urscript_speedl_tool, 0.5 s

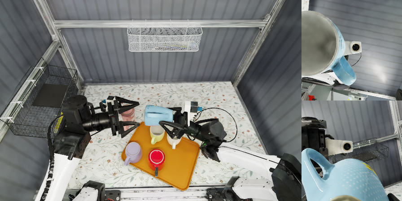R 48 530 348, -90 -34 26, 18 27 95, 74. L -56 469 314, 96 10 27, 4 -98 21, 97. Camera 882, -1 78 63, 100 1 0

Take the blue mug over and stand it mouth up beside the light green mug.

speedl(in_tool([0.011, 0.000, 0.010, 0.01, 0.01, -0.01]), a=5) # right
rq_move(168) # right
speedl(in_tool([-0.003, -0.005, 0.002, 0.00, -0.02, -0.03]), a=5) # left
rq_move(0) # left
